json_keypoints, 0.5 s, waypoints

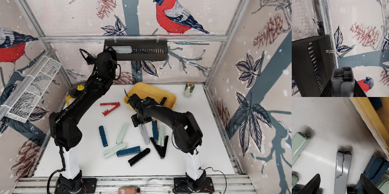R 328 -27 83, 18 11 -98, 41 -91 -2, 60. L 572 135 437, 99 12 10, -8 -10 99, 28. Camera -128 -54 869, 65 -1 -76, -1 -100 0
{"right": {"points": [306.2, -39.7, 200.5, 311.8, 9.8, 84.1, 344.6, -63.7, 82.3]}, "left": {"points": [453.8, 120.5, 425.4, 570.4, 132.3, 460.8, 574.5, 137.1, 413.0]}}

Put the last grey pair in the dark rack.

{"right": {"points": [301.0, -43.8, 194.5, 313.3, 2.4, 77.1, 339.3, -74.9, 77.7]}, "left": {"points": [454.0, 120.5, 424.8, 571.5, 133.3, 449.1, 573.7, 135.9, 423.1]}}
